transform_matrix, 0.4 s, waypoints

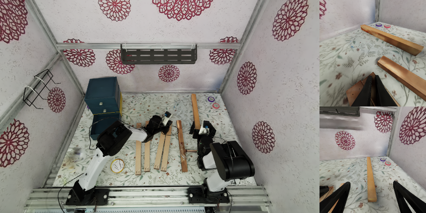R 350 -316 143, 98 -18 -7, -18 -98 1, 94. L 436 -136 32, 60 -69 -40, -76 -65 0, 7. Camera -111 -55 872, 64 -1 -77, -1 -100 0
right matrix: 0.073 -0.177 0.981 0.350 0.000 -0.984 -0.178 -0.316 0.997 0.013 -0.072 0.143; gripper: 0.094
left matrix: 0.264 -0.757 0.597 0.436 -0.304 -0.653 -0.694 -0.136 0.915 0.002 -0.403 0.032; gripper: 0.007

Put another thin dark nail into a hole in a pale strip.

right matrix: 0.072 -0.177 0.982 0.350 0.000 -0.984 -0.178 -0.316 0.997 0.013 -0.071 0.143
left matrix: 0.327 -0.753 0.572 0.402 -0.364 -0.658 -0.659 -0.096 0.872 0.008 -0.489 0.075; gripper: 0.006
